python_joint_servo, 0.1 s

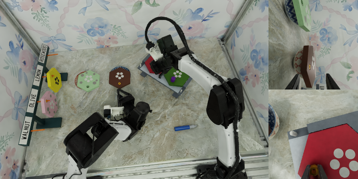R joints 21 128 111 -41 -9 -8, 516 -80 107, 42 32 -85, 53 -84 -6, 12. L joints -48 119 50 46 -73 -102, 384 106 98, 90 42 -13, 19 -10 98, 42. Camera 3 52 853, 47 -2 -88, -9 -100 -2
right.servo_j([0.375, 2.240, 1.936, -0.710, -0.155, -0.144])
right.gripper.move(0.012)
left.servo_j([-0.846, 2.069, 0.864, 0.805, -1.282, -1.786])
left.gripper.move(0.042)

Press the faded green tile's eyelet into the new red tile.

right.servo_j([0.387, 2.231, 1.896, -0.700, -0.097, -0.148])
right.gripper.move(0.000)
left.servo_j([-0.911, 2.136, 0.996, 0.625, -1.345, -1.912])
